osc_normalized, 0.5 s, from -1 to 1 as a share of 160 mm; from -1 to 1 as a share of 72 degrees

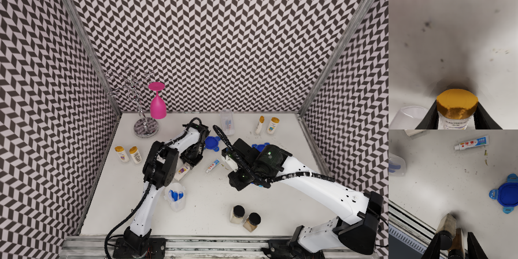R 198 -67 195, 17 20 -96, 58 -82 -7, 30. L 362 126 17, -12 20 -97, -58 -81 -10, 41. Camera -112 75 887, 63 2 -78, 1 -100 -2

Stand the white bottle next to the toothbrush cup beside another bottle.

[0.000, 0.000, 0.000, 0.000, 0.000, 0.000, 0.36, 0.131, -0.145, 0.767, -0.164, -0.263, 0.054, 0.18]
